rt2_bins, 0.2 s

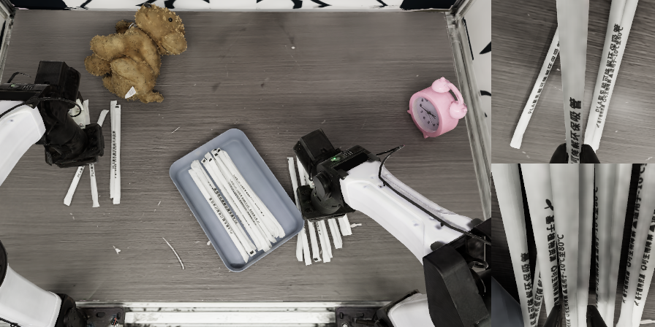R 225 -183 28, -4 -1 -100, 16 -99 0, 16. L 322 290 70, -2 0 -100, 20 -98 0, 7. Camera 52 -29 843, 32 0 -95, 0 -100 0

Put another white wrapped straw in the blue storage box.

0 129 128 126 128 128 128 210 128 128 128 128 128 128 239
